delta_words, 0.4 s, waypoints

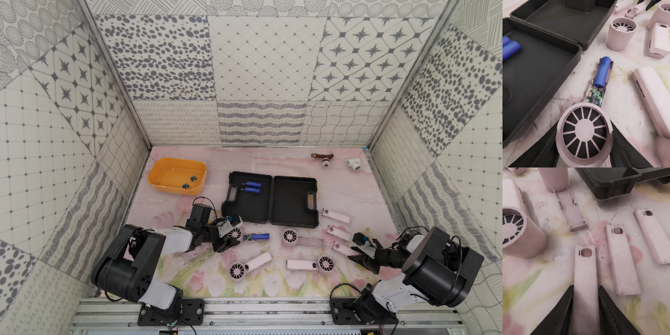R 389 868 304, -58 73 36, 49 -4 87, 31. L -58 855 366, 72 65 25, 34 -2 -94, 58. Camera 886, 1 77 64, 100 -1 0

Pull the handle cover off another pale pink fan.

R left 5 up 2 near 5 tipnear 2 cw 1 tipleft 2 open 12 L right 0 close 18
